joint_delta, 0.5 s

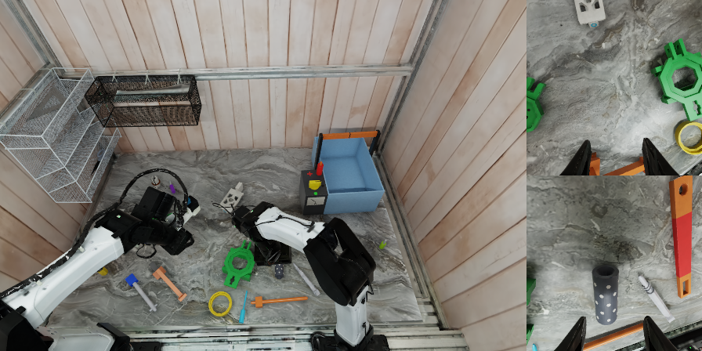R joints 44 107 74 -67 11 47, 233 -127 58, -2 -26 -97, -5 -96 26, 54. L joints -27 77 61 -48 5 10, 275 144 154, 34 -27 -90, -64 -77 -1, 46. Camera -115 -96 903, 63 1 -78, -2 -100 -3

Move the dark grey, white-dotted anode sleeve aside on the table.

R494522479537497494499 L500500500502501500501
